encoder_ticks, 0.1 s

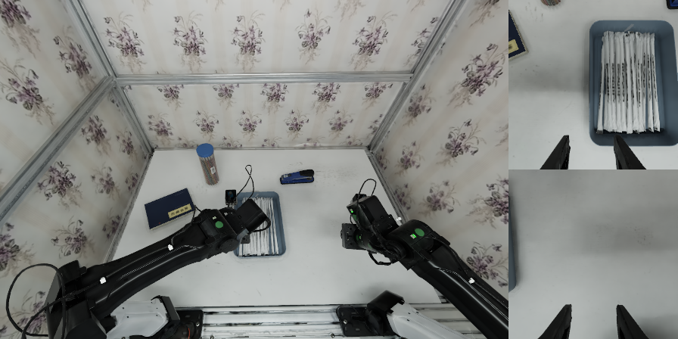R joints 26 56 51 -63 15 29, 204 -245 166, 46 -4 -89, -9 -100 0, 40. L joints -53 78 63 -55 -25 -51, 232 114 162, 52 3 -85, 4 -100 -1, 40. Camera -60 51 789, 65 -1 -76, -2 -100 0
2345,2687,2630,1331,2214,2381,40,1441,2941,2762,1420,1761,1470,40

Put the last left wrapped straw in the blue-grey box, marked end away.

done
